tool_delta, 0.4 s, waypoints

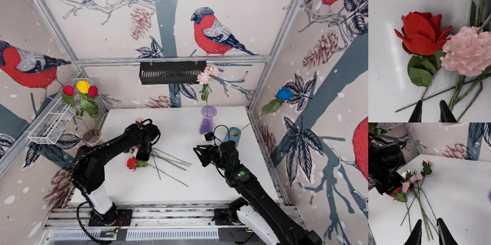R 48 642 371, -69 33 65, 72 26 64, 23. L -241 788 397, -17 99 1, 8 1 100, 24. Camera 871, -2 77 64, 100 2 0

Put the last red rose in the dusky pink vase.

R500500500500500500501 L503496502503501500499
